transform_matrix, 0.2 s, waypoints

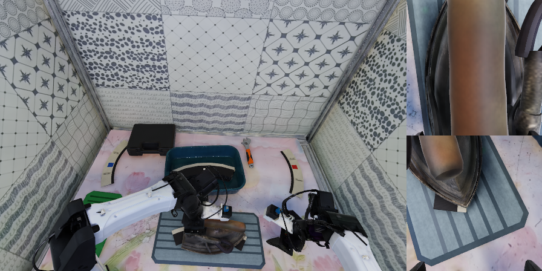R 186 -228 120, 22 57 -79, 93 -37 -1, 79. L 206 12 118, -1 -29 -96, -100 5 0, 75. Camera -55 14 820, 69 1 -72, 4 -100 2
right matrix: 0.302 0.928 0.218 0.186 0.734 -0.373 0.567 -0.228 0.608 -0.012 -0.794 0.120; gripper: 0.079
left matrix: -0.049 -0.999 -0.013 0.206 -0.957 0.051 -0.285 0.012 0.285 -0.002 -0.958 0.118; gripper: 0.075

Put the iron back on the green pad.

right matrix: 0.302 0.928 0.218 0.186 0.733 -0.372 0.569 -0.228 0.610 -0.012 -0.793 0.120
left matrix: -0.047 -0.999 -0.025 0.203 -0.974 0.051 -0.220 0.015 0.221 0.014 -0.975 0.115
